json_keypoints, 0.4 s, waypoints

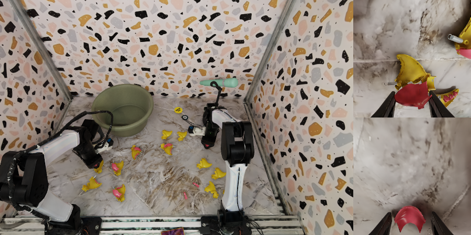R 392 -279 18, -2 0 -100, 94 -34 -2, 53. L 256 285 54, 1 6 -100, -69 -72 -5, 44. Camera -161 -72 876, 65 -4 -76, -2 -100 3
{"right": {"points": [393.9, -279.0, 137.5, 357.4, -266.4, 18.2, 426.3, -291.1, 16.9]}, "left": {"points": [254.9, 278.4, 173.4, 233.8, 262.3, 52.1, 277.9, 308.4, 55.1]}}

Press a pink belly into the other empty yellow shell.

{"right": {"points": [393.8, -279.1, 137.6, 356.9, -266.3, 18.3, 426.6, -291.2, 17.0]}, "left": {"points": [259.9, 282.1, 161.7, 250.2, 283.2, 41.7, 264.1, 297.5, 42.3]}}
